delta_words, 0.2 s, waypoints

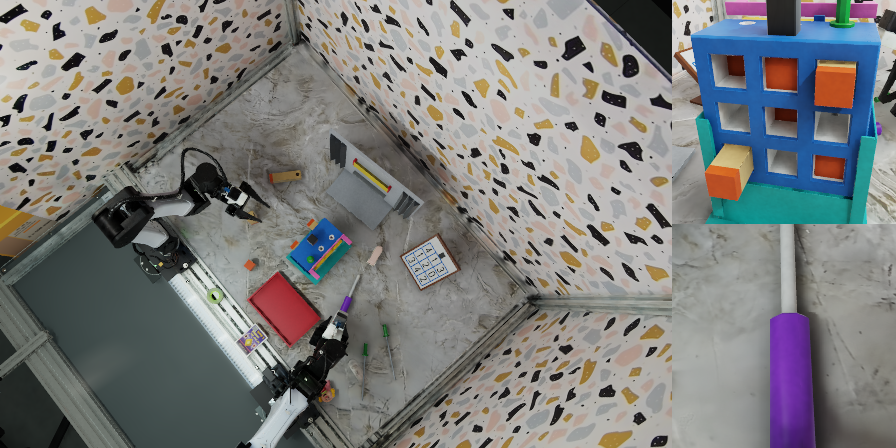R 5 1444 -73, 29 71 65, 91 2 -42, 43. L -209 1334 243, 87 4 -49, -49 0 -87, 43. Camera 1508, 0 99 16, 100 0 0

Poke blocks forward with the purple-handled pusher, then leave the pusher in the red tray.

R right 7 up 20 away 11 tipaway 4 tipright 4 open 1 L down 1 tipaway 0 open 1
